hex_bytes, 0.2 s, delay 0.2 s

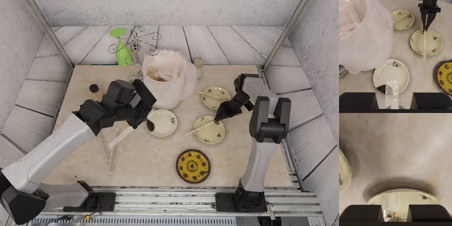R 220 809 433, -37 91 -18, 46 1 -89, 6. L -100 639 351, 53 71 46, 59 9 -80, 12. Camera 866, 0 86 51, 100 0 0

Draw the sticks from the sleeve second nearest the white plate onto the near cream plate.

7F98078077F67EA809F5EB086F67A4904ADF763E35
